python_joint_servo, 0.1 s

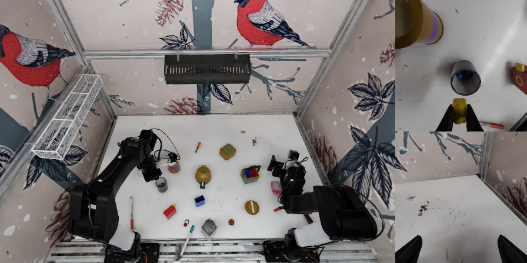R joints -2 87 11 62 14 3, 354 -353 98, 94 -25 -25, -26 -96 -1, 91. L joints -10 88 68 -65 7 53, 273 232 111, 5 -12 -99, -90 -44 1, 15. Camera -119 49 883, 64 0 -77, -1 -100 -1
right.servo_j([-0.035, 1.511, 0.199, 1.078, 0.237, 0.054])
right.gripper.move(0.091)
left.servo_j([-0.173, 1.536, 1.184, -1.127, 0.121, 0.920])
left.gripper.move(0.015)

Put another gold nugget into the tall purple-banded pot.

left.servo_j([-0.244, 1.745, 1.495, -1.213, 0.091, 0.602])
left.gripper.move(0.010)
